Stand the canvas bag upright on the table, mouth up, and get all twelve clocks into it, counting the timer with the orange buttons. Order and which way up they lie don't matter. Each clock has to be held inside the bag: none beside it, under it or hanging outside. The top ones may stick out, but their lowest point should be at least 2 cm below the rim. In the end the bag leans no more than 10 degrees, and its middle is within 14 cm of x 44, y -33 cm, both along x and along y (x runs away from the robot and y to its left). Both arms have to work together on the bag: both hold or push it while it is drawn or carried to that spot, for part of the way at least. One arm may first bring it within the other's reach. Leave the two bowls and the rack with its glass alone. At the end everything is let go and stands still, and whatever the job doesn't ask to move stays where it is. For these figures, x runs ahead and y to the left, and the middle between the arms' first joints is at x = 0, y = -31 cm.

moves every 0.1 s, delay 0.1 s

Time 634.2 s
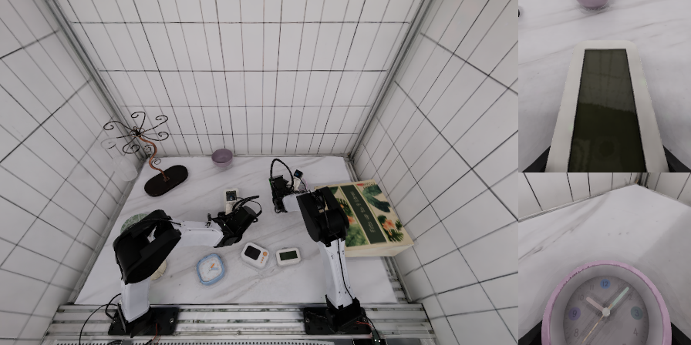C549 R547696397555546570579500438082 L469691361485558580599504516069

R500486499500500500495 L495483470508491499500
R500471499500500500506 L493493481508492499500
R500470499 L489493495508492500500
R497465486498503502500 L488498502508492500500
R493460475498506505500 L491503504508494501500
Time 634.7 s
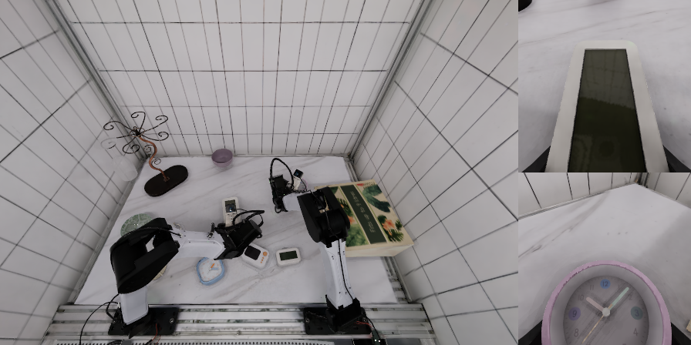C549 R547695396555548568579497438082 L470692350483558580598502520069

R492460473499507506500 L492505504508494501500
R490466465499508506500 L493500504507495502521
R492475458498510505500 L494495503505496502521
R496482453496512504500 L493495502504497502513
R501485447496514502500 L493495502504497502500
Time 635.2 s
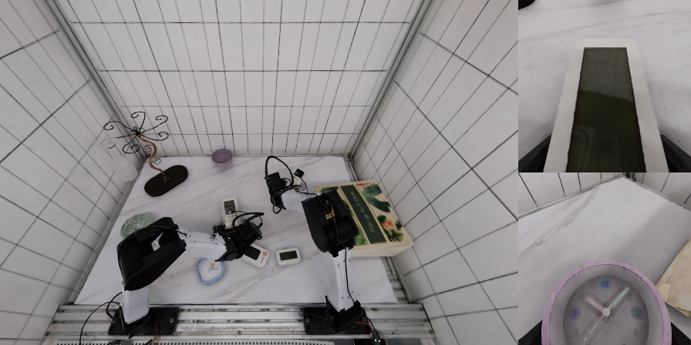C549 R543688385556556561574499433082 L470695351482555581598500522089

R505486444497515500500 L493495501504497502500
R508485444498514499500 L493495501503497503500
R511485443499514497500 L494483498503497503500
R513484443500515496500 L496471495502498502500
R514483445500514494500 L499461494
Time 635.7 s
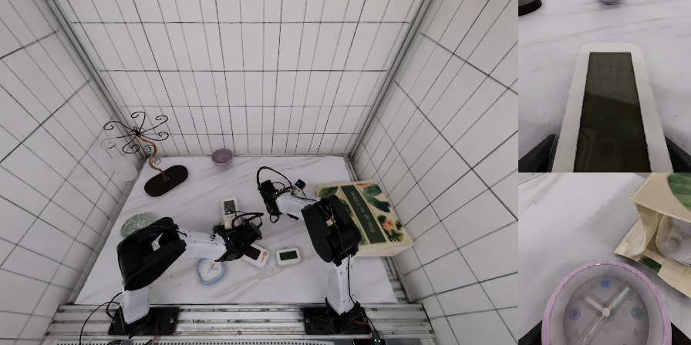C549 R541688369561562550565497424082 L468694351478553582597502524089

R516483444501514492500 L502452494502502499500
R519484443502513491500 L503449495502505498500
R521483445502512490500 L500455494500507499500
R523483446504512488500 L497468494499512501500
R524483447505511487500 L495481493497517502500
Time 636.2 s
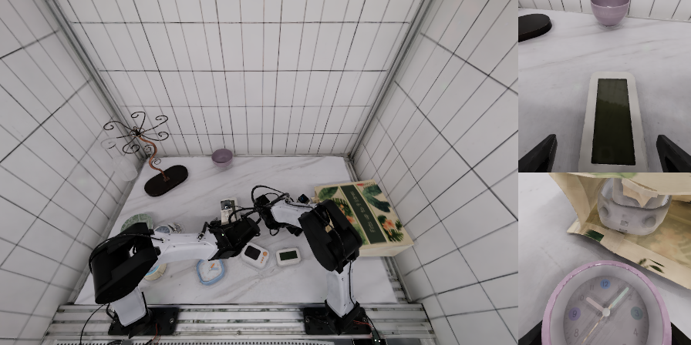C549 R544689349570560539552493415082 L467678349482551584598500521089

R524483449506510486500 L495490493495519502500
R520481463505507488500 L498488497495523500500
R516479478504504490500 L501483499496526498500
R513479489503502492500 L501480498497530498500
R511480491501500492500 L504479497497532498500
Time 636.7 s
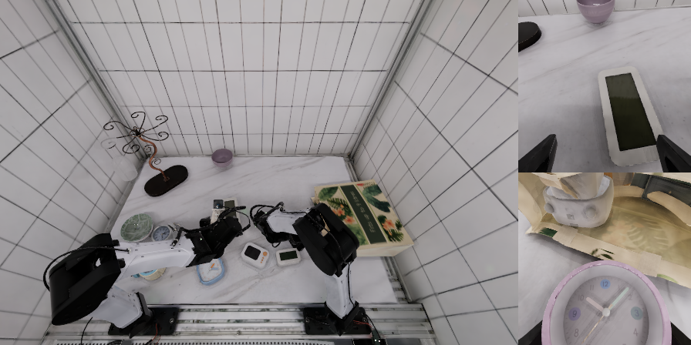C549 R547690339577554534544494410082 L461677346496556583600506501089

R511481491500499492500 L506479497497533498500
R510481492500498492500 L507481495497534498500
R509483492499498493500 L506482493497535498500
R506487494498499494500 L506482491497536498500
R504493495498499496500 L506482489497536499500
